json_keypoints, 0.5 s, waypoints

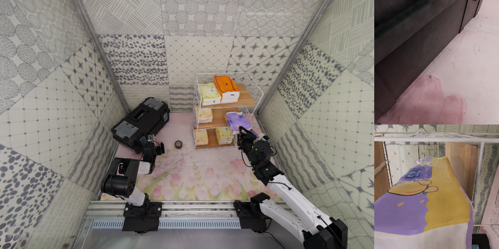R 326 -222 297, 99 11 -8, -8 -2 -100, 34. L 378 289 62, 88 7 -47, 9 -100 3, 93. Camera -119 76 892, 63 -1 -77, 0 -100 1
{"right": {"points": [207.3, -235.0, 306.4, 328.4, -221.4, 323.7, 324.0, -222.3, 269.6]}, "left": {"points": [272.3, 281.6, 118.6, 382.9, 233.2, 63.7, 372.7, 345.7, 60.1]}}

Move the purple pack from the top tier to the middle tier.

{"right": {"points": [249.2, -230.8, 286.8, 368.9, -217.9, 288.6, 367.5, -218.1, 268.7]}, "left": {"points": [272.4, 281.6, 118.8, 383.1, 233.2, 64.0, 372.8, 345.7, 60.4]}}
